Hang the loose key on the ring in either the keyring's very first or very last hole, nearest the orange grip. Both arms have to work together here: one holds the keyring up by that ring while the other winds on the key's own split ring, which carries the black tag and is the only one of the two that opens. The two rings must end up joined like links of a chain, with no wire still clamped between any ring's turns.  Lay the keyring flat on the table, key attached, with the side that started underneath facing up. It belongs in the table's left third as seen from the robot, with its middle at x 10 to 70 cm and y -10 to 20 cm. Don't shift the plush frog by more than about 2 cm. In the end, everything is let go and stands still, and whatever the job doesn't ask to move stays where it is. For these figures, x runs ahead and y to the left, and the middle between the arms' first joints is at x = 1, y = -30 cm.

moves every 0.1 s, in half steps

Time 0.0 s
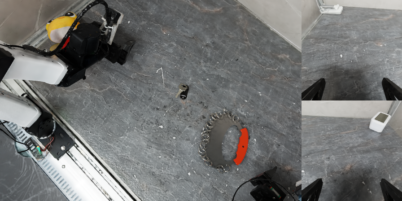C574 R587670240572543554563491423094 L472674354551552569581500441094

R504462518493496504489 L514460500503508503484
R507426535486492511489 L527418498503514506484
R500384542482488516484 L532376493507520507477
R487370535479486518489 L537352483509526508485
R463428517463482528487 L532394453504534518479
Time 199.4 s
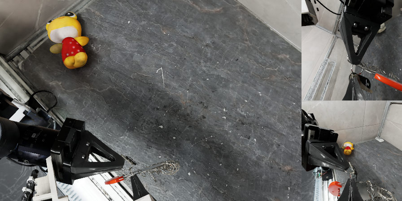C574 R489602247459526588591503541001 L482601252597510480482587455002

R484484499507492504500 L514450503501476484500
R484488499504492504500 L516454504499480487500
R484494499503492503500 L516460504496484487500
R484498499501492501500 L514464503494488489500
R486502497499492501500 L514468503493490490500
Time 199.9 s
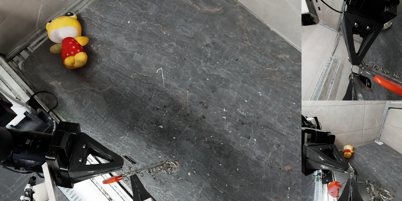C574 R488599248459522588591503541001 L482599252599508486487589457002

R486504497499492501500 L514470503491492492500
R486506497497492500500 L516472501493492493500
R486506497497492500500 L513474504493492493500
R487506496497492500500 L509478506493494493500
R490506493497494500500 L503478511493494493500
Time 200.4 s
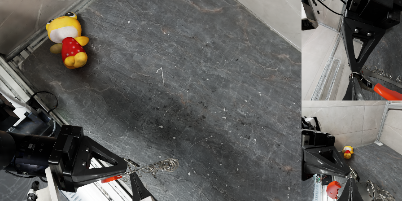C574 R488599248459521589591503541001 L484598251599508487488589457002

R490508493496494499500 L501480513493494493500
R491510492496494499500 L500482511494494494500
R493510493496494499500 L501484510494496494500
R493512493494494497500 L500484508496496496500
R497512494494496497500 L500486508496496496500
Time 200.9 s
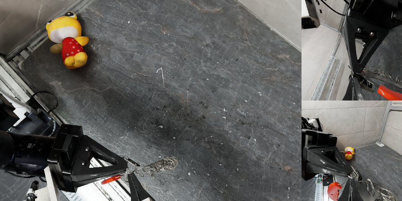C574 R488598248458520588590503543001 L484597251599506487489589456002

R499512496494498497500 L499488507
R499512496494498497500 L500488506
R499512496494498497500 L499490504
R500512497 L499492504
R503510497 L499494501
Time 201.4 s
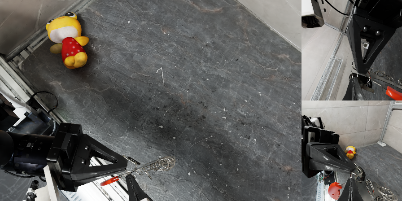C574 R487599248456521587589503545001 L484596252599505489490589455002

R504508499 L499496501
R507504501
R507502501
R506500503
R506500503
